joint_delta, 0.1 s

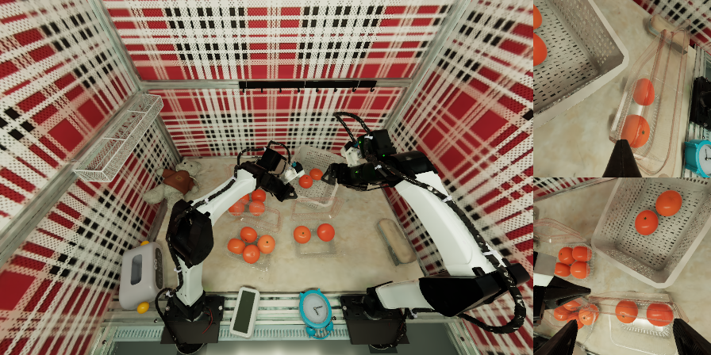R joints 13 86 97 -69 -12 21, 340 -184 301, 46 32 -83, 3 -94 -35, 85. L joints -35 114 101 -45 37 13, 345 -55 198, 0 -73 -68, -85 -35 38, 0. Camera -51 54 796, 64 0 -77, -1 -100 0

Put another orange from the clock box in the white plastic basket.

R561422441483573606501
